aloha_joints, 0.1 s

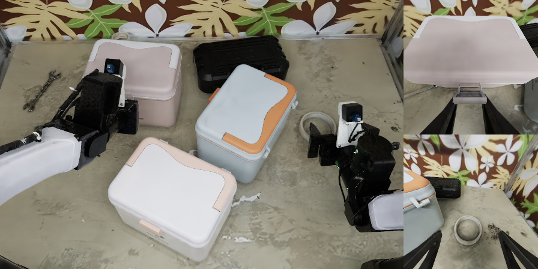R joints 0 84 11 57 2 -5, 354 -295 104, 96 0 -29, 3 -99 10, 96. L joints -22 89 48 1 -12 -10, 404 173 125, 76 -10 -64, -14 -99 0, 42. Camera -98 16 789, 54 -2 -84, -3 -100 0
[-0.388, 1.549, 0.842, 0.020, -0.202, -0.177, 0.44, 0.001, 1.466, 0.194, 0.995, 0.036, -0.090, 1.00]

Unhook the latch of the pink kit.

[-0.397, 1.530, 0.654, 0.478, -0.254, -0.130, 0.33, 0.001, 1.466, 0.194, 0.995, 0.036, -0.090, 1.00]
